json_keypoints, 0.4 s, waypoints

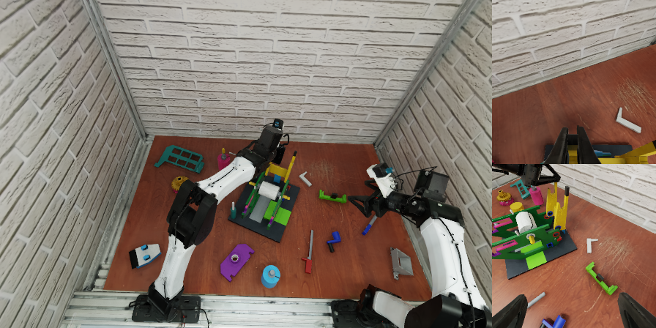R 305 -283 251, 64 55 -54, 65 -76 -1, 89. L 521 -28 207, 78 -34 -53, -40 -92 0, 10. Camera -111 93 905, 61 -2 -79, 2 -100 4
{"right": {"points": [229.1, -348.3, 315.9, 269.9, -241.2, 250.9, 340.7, -323.9, 250.3]}, "left": {"points": [427.3, 12.3, 270.4, 515.0, -41.8, 207.1, 526.8, -14.7, 207.2]}}

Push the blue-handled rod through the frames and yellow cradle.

{"right": {"points": [229.5, -347.4, 316.0, 270.3, -240.3, 251.0, 341.0, -323.1, 250.1]}, "left": {"points": [417.4, 15.7, 263.9, 509.0, -33.6, 203.2, 516.7, -15.2, 203.2]}}
